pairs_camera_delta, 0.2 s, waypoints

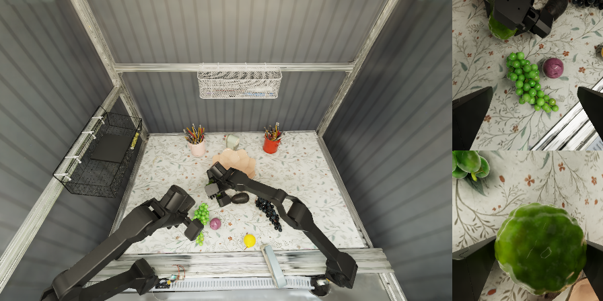R -66 198 946, -47 35 81, -37 -91 18, 70. L -138 246 709, 33 24 91, 75 51 -41, 86. Camera 898, -1 -63 -78

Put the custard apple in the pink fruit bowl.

R: position x=+6 y=-51 z=-54 rotation rx=-0.9 ry=-1.3 rz=+7.8 grip=-22 | L: position x=-1 y=+0 z=+1 rotation rx=-0.1 ry=-0.3 rz=+0.0
